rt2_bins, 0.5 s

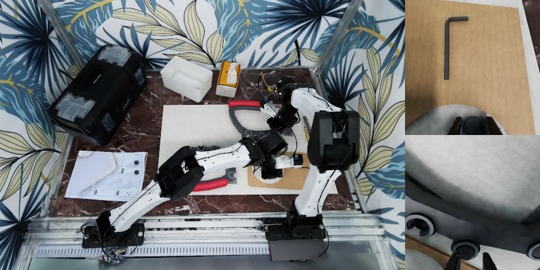R 359 -303 59, 0 0 -100, 52 -86 0, 23. L 202 -295 22, -9 -62 -78, -99 12 1, 24. Camera -114 6 887, 49 -1 -87, -4 -100 -1

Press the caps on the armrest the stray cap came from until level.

0 128 128 128 128 128 128 192 128 128 128 128 128 128 189
